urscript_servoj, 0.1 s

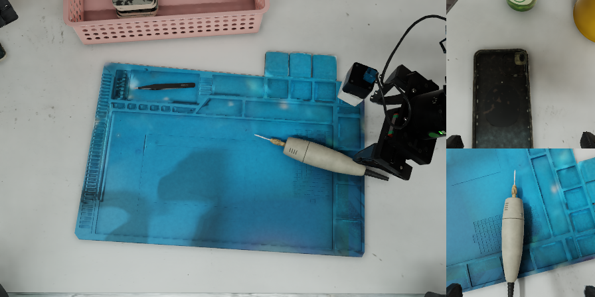R joints 1 81 60 -58 -29 -64, 267 -213 143, 16 49 -86, 94 -35 -2, 86. L joints 7 114 77 -19 -13 -21, 482 398 77, 52 28 -81, 52 -85 4, 86. Camera -5 -6 859, 32 0 -95, 0 -100 0
servoj([0.0122, 1.4152, 1.0486, -1.0120, -0.4988, -1.1220]) # right
rq_move(3) # right
servoj([0.1162, 1.9900, 1.3467, -0.3362, -0.2205, -0.3746]) # left
rq_move(3) # left

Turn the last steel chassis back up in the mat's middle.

rq_move(1) # right
servoj([0.1397, 1.9535, 1.3085, -0.3077, -0.2067, -0.3662]) # left
rq_move(0) # left
